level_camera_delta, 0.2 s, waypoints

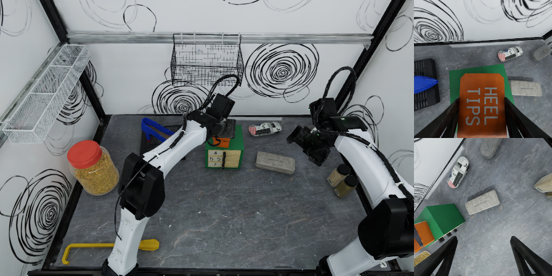R 330 648 497, -4 91 42, 76 30 -58, 88. L 63 663 605, 24 74 63, 97 -15 -19, 68. Camera 861, 1 76 64, 100 -1 0

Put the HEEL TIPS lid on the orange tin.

R500500500500500500501 L504512501498500501494
